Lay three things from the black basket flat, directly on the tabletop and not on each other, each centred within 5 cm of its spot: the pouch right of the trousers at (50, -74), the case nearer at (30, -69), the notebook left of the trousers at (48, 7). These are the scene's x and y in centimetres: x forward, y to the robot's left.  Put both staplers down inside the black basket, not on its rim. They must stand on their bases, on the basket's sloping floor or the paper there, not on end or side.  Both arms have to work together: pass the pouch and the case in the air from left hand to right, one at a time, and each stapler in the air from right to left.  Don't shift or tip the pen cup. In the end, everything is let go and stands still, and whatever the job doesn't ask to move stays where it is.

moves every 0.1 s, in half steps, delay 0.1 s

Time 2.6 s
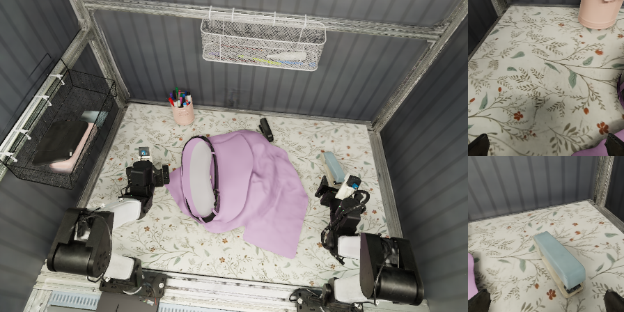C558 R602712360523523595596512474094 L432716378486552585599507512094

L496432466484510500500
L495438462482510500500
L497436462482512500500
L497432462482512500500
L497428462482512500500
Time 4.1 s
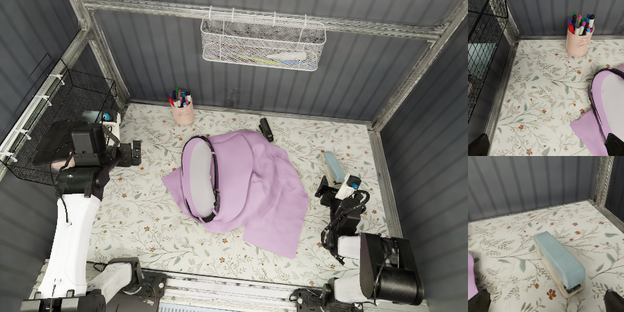C558 R602712360523523595596512474094 L424663365496561579600509498094

L467454460476512505500
L461458461476514505500
L457462459478514505500
L447472462478514505500
L445480467480516504500
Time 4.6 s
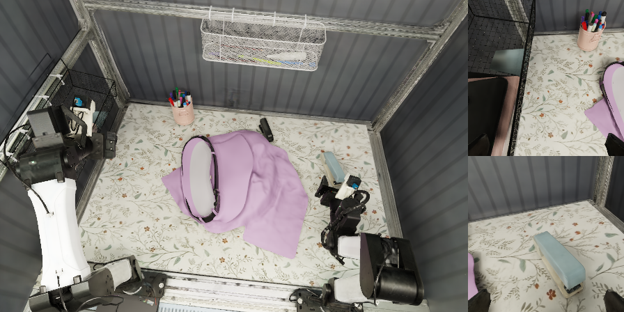C558 R602712360523523595596512474094 L411650361493568573599513497094

L442490473482518504500
L449496476484518504500
L471500481490518501500
L480502486494518501500
L485502490496516501500
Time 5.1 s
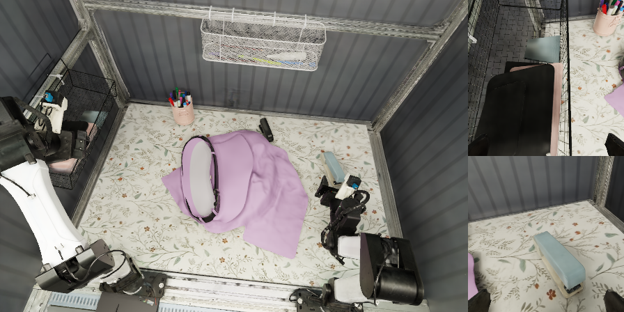C558 R602712360523523595596512474094 L397649358493573568598517492094

L479500493498512500500
L483500496498510498500
L487500496500510498500
L496498497500508498500
L500498498502508498500
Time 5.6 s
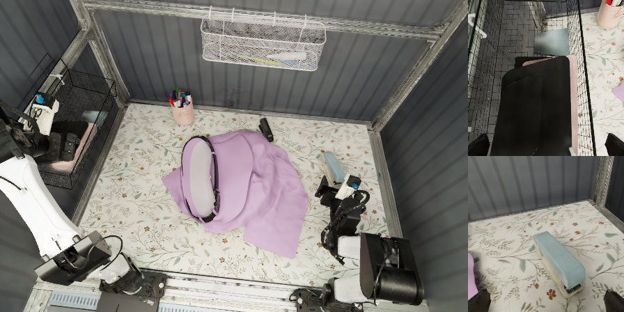C558 R602712360523523595596512474094 L391649357493574567598519489094

L498496498502508498500
L494498499502506498500
L490498499
L496498501499506496500
L502496500501506496500
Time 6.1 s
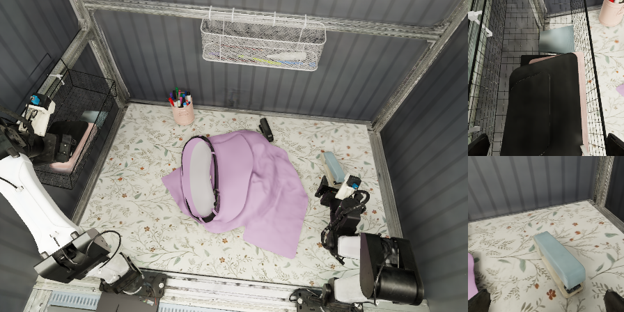C558 R602712360523523595596512474094 L388649357493574567597520488094

L508496499501504496500
L510498497501504496500
L510498497501504496500
L510498497501504494500
L510498497
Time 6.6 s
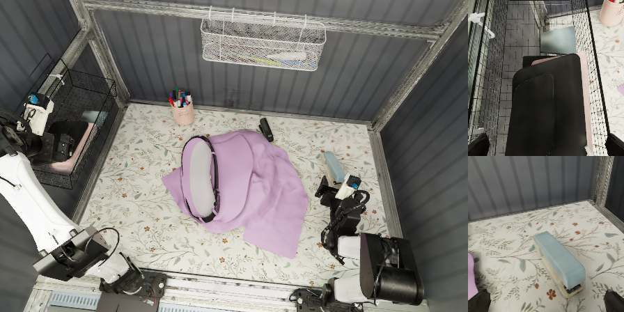C558 R602712360523523595596512474094 L388649357494574567597520486094

L508498497
L504498499
hold
hold
hold
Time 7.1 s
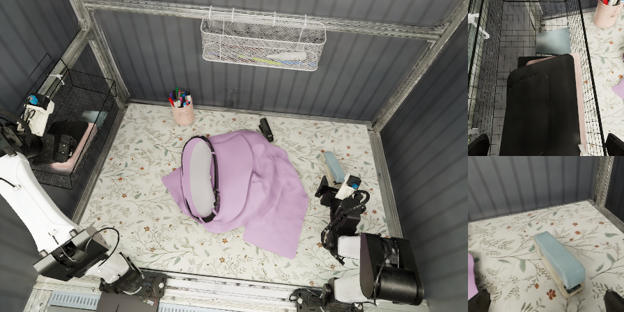C558 R602712360523523595596512474094 L389649357497573568597518485094

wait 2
L496512499498498502500
L492524497499496504500
L487538496499494506500
L485536494499494508500
L481524496502494512500
L482510498504494514500
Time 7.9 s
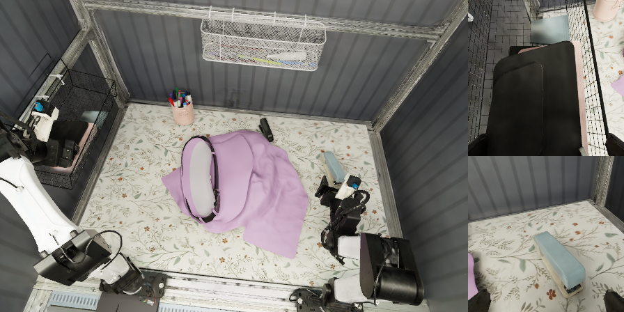C558 R602712360523523595596512474094 L389656356497575566598516486094

L484510498503494512500
L486512498503496510500
L486516498501496508500
L486516498501496508500
L488512498501496508500
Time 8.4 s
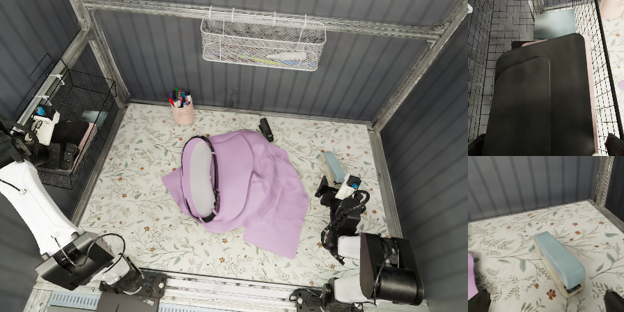C558 R602712360523523595596512474094 L387659357496575566598517487094

L489510495501496508500
L491504495503496508500
L491500495501498508500
L494498497501498508500
L494496497501498508500
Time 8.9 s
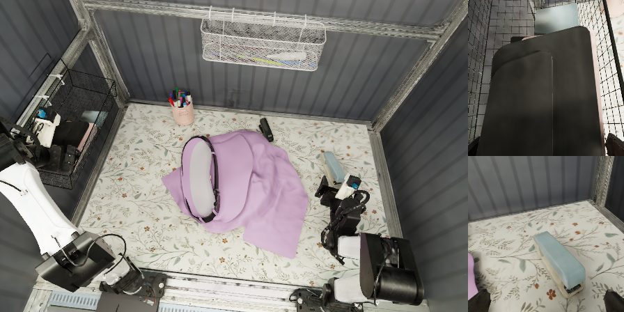C558 R602712360523523595596512474094 L387661356495575566597518487094

L494496497501498506500
L494496497501496506500
L496498497501498506494
L498498496501498504494
L500500498500498502489
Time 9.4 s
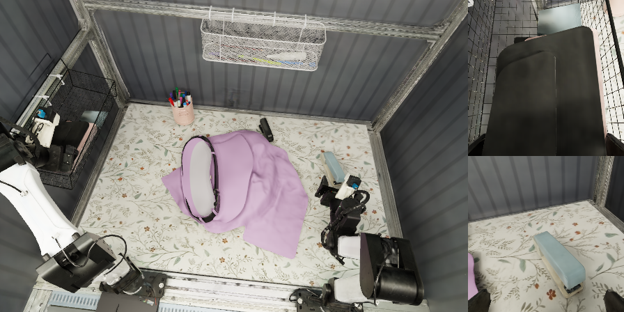C558 R602712360523523595596512474094 L386660356493574567597521488088

L498502500500498500489
L498504500500500500489
L498504502500500500489
L498504502500500500489
L498504502500500500489
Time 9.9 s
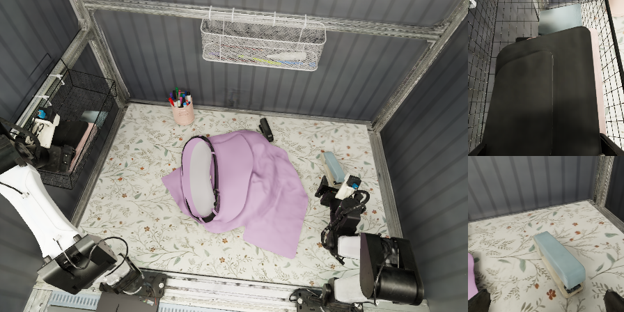C558 R602712360523523595596512474094 L386660356492574567597521488079

L498504500498500500494
L498504502498500498494
L498504500498500498494
L498504500498500498504
hold
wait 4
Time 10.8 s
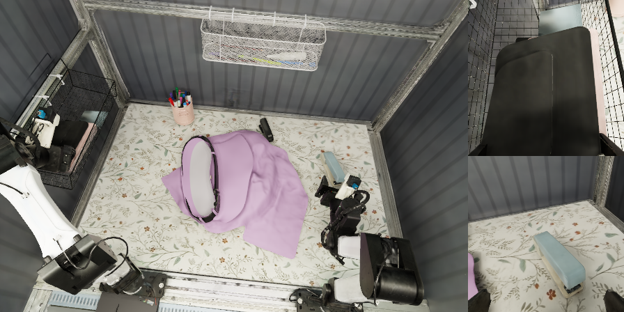C558 R602712360523523595596512474094 L386660356492574567597521488079

hold
hold
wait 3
L504490498
L506478499
L526458497501500494500
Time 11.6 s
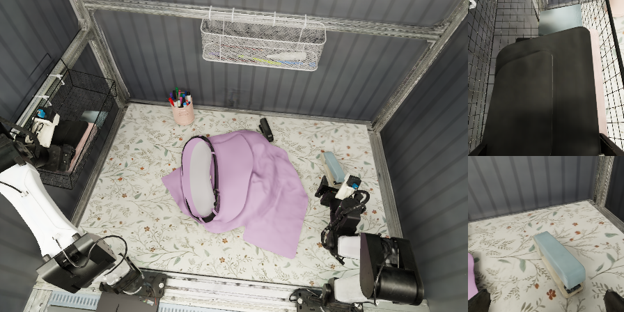C558 R602712360523523595596512474094 L386660356493575566597520488079

L546440496507502489500
L574440497512506482500
L596448498515512476500
R490494501500494498500 L611466500512518470500
R482488502498486498500 L619468499514522470500
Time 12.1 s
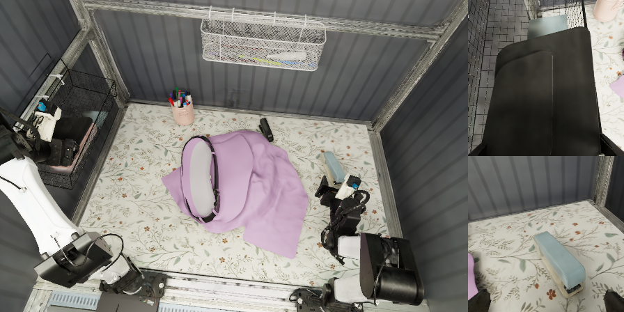C558 R602712360523523594596512474094 L394656357501576565598511486079

R462474503498474496500 L623470499515526476500
R446460505497462492500 L623476499516530480500
R435454508495452491500 L619480499514534484500
R429458511493448491500 L615482502515536488500
R427468509489446491500 L611486504513538492500
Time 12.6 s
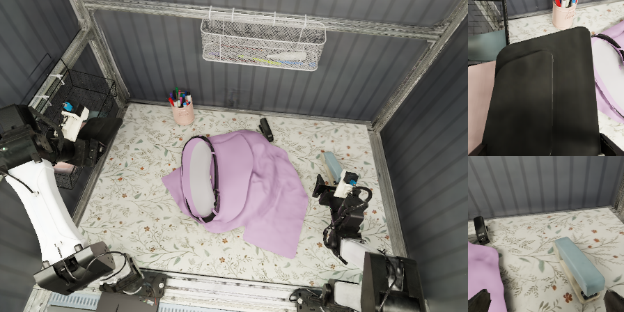C558 R593704361504522597599510494094 L414657358520575563595501468079

R426476505487446492500 L609488502515540494500
R426478503487446492500 L605486505517540494500
R426474501489446491500 L601486505518540496500
R427472499489446491500 L601488505520540496500
R425470497491444491500 L601490505520540496500
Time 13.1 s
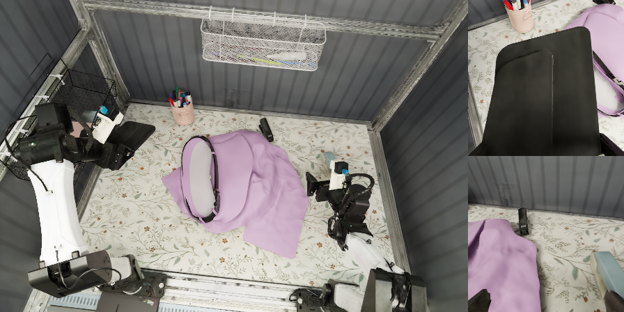C558 R581698363476529593597506523094 L432662359535576554585499447079

R425470495491444491500 L599494504520540496500
R425472493493444491500 L599492506519540494500
R425478493491444491500 L596494506519540494500
R425484493489442491500 L596496506519538494500
R424486491489442491500 L596502508517538492500
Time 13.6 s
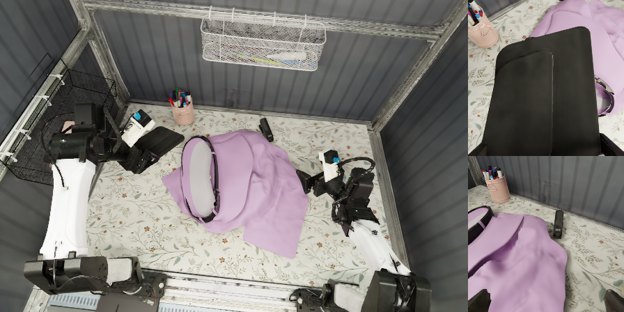C558 R569691365451534580586502552094 L449667360547576545570500428079

R426486489489442491500 L596506510515540492500
R426486485489442491500 L594510512515540492500
R428488485489444491500 L596510510515540490500
R429488483489444491500 L598508508515540490500
R431488480489444493500 L598506508515540488500
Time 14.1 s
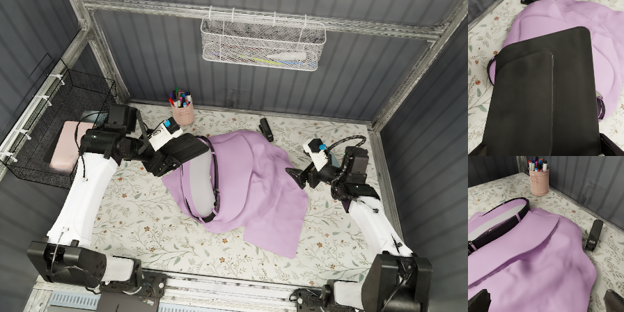C558 R557686366431541560565499576094 L465675361555577534552500415079

R433488480489444493500 L598506508513540488500
R433488478489444493500 L597508506512540486500
R430490475491444493500 L599508504512540486500
R430490473491444493500 L599504502512542486500
R428494469489444495500 L599504502510542487500
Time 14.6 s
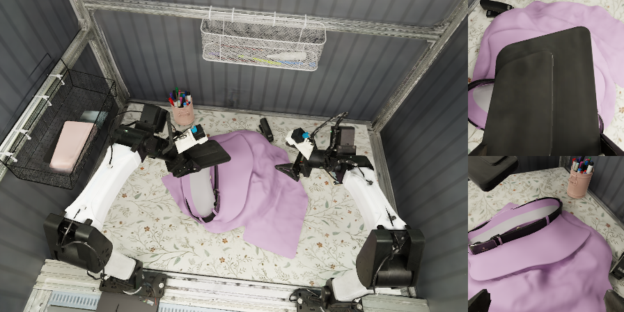C558 R545682368419548535538497592094 L482683363561577521532501405079

R430496469489446495500 L595500502510540485500
R447502466488458500500 L575480503514532484500
R457504465488466502500 L567470502514528482500
R463504466488472503500 L563466500514526482500
R463500474490474503500 L563470500512524482500
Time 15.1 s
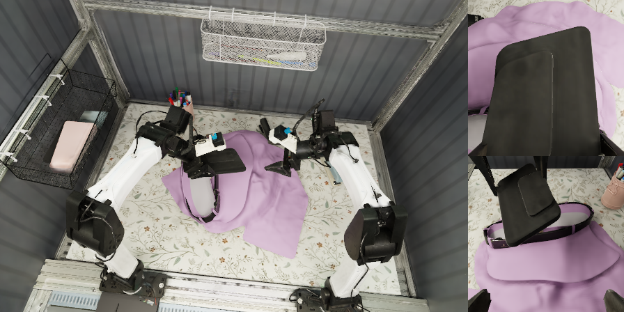C558 R535682367416552515515497599094 L493690364563577510515501401079

R463498478493476505500 L558474497510522483500
R469498480491480505500 L550472494508520483500
R477498481491484505500 L546466496508518483500
R479498480491486507500 L544464496508518483500
R482498482491488507500 L544466494508516483500
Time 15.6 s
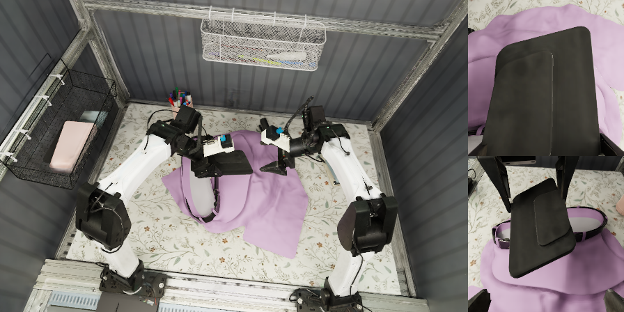C558 R530682367416553506506497600094 L498692365563577506508502400079

R482498482491490507500 L541468491506516483500
R480498486491490507500 L541470491506516483500
R484496486491492507500 L537466491506514483500
R486496488493492507500 L533464492506512483500
R490496485491494507500 L529460492506510483500
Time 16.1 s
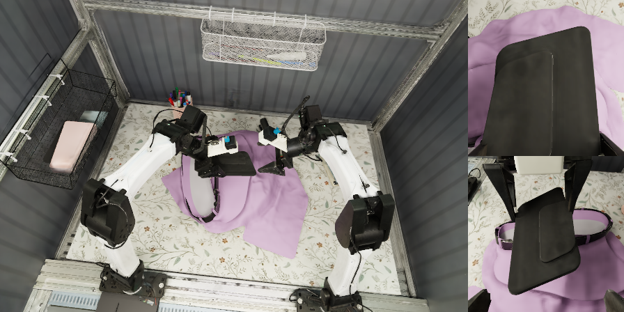C558 R529682366416554504503497600094 L501693365564577504504502400079

R490496487491494507500 L527460493506510483500
R490496487491494507500 L527460493506510483500
R490494487493494507500 L527462493506510483500
R491496489493496507500 L523466493504508485500
R493498491495496505500 L515474494503506490500
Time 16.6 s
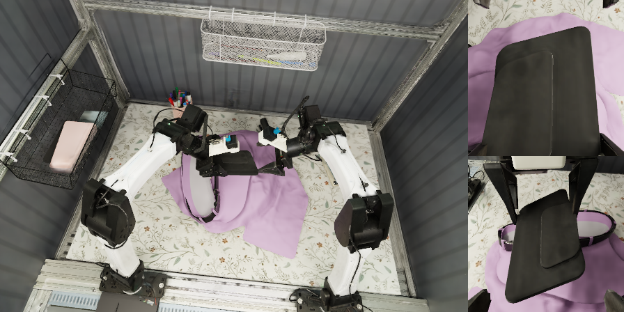C558 R528682365415552501501500600094 L503691364567574503501503400079

R498498496 L507482495501502494500
L502490498
L500494498
L498496498
L498496498
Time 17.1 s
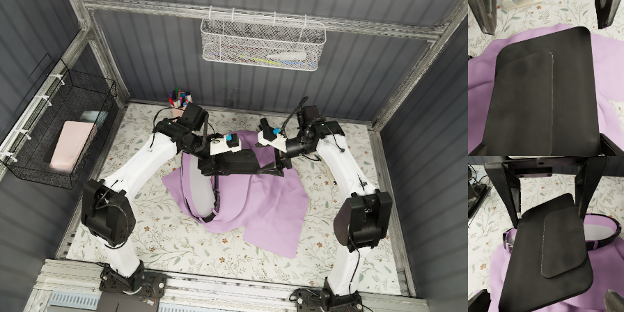C558 R527682364414550499500501600094 L504689364569572502499504400079

L498496498
L498496498
L498496498
L498496498
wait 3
L498504500
L498504500
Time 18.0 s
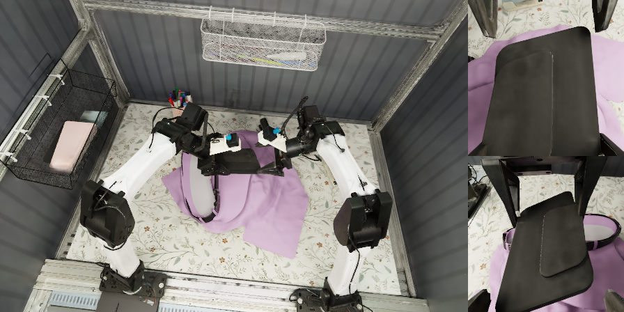C558 R527682364414550499500501600094 L504688364570572503500504400079

R488504500 L498504500
R478508499500500498500 L498504500
R468514500 L498504500
R464522499 L498504500
R470526500498504496500 L498504500
R478528503497506494500 L498504500
R484522504497506494500
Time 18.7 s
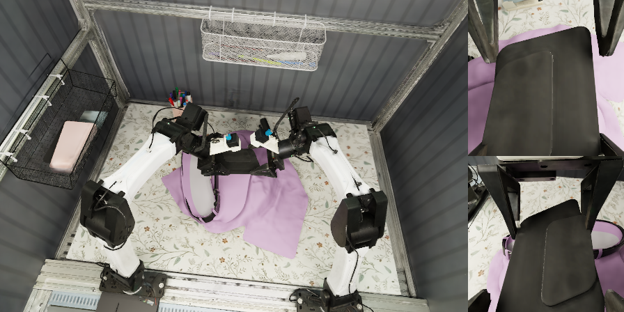C558 R521684364413550498498500600094 L504688364569572503500504400079

R486520502499506494500
R486518502499504496500
R490518501499504496500
R490514503499504496500
R492518501499504494500
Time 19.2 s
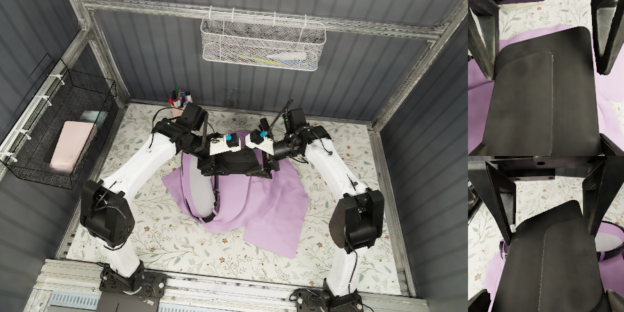C558 R518685364413550498498500600094 L504688364569572503500504400079

R494518501497504494500
R498518500497506494500
R500516500497506494500
R502516500497504494500
R502512500499504496500
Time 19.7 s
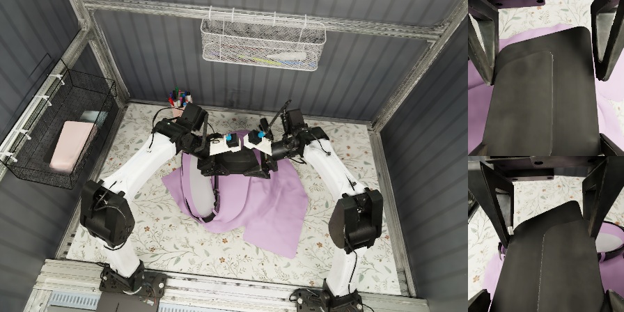C558 R517686364414550498499501600094 L504688364569572503500504400079

R500510500
R500510500499504496494
R500500500502502498494
R500494500502502500489
R502494498502500500489
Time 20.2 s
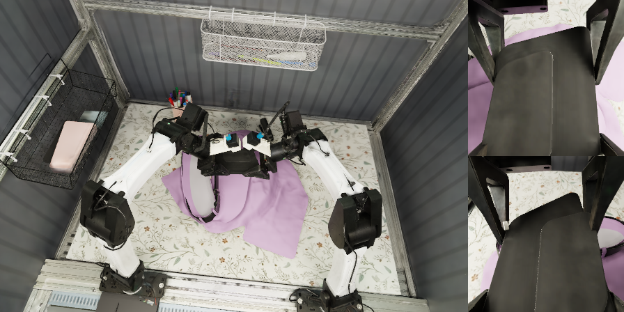C558 R517688365414552499500502600087 L504688364569572503500504400079

R502494498502500500489
R502494498500500500489
R502494498500500500489
R500494498500500500494
R500494498500500500494
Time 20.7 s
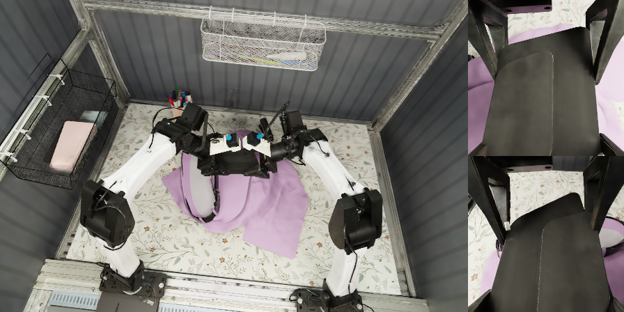C558 R517688365415552499500501600084 L504688364569572503500504400079

R500494498500500500494
R500494498500500500504
R500494498
R500496498
R500496500
R500496500
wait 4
R500496500
hold
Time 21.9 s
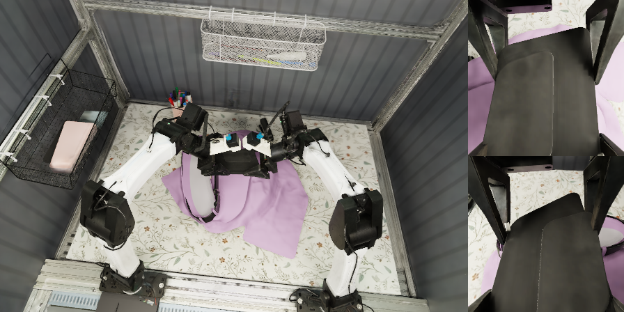C558 R517688364415553499500502600084 L504688364570572503500504400079

hold
L500502500500500502515
L500502500500500502515
L498502500500500502510
R498498502
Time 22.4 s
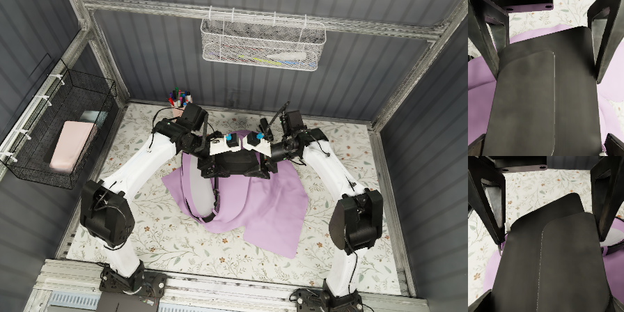C558 R517688364415553499500502600084 L504688364569572503500504400093

R498498502
R498498502
R498498502 L494486501
R498498502 L486474500
R517500504502506502500 L466454500502494498500
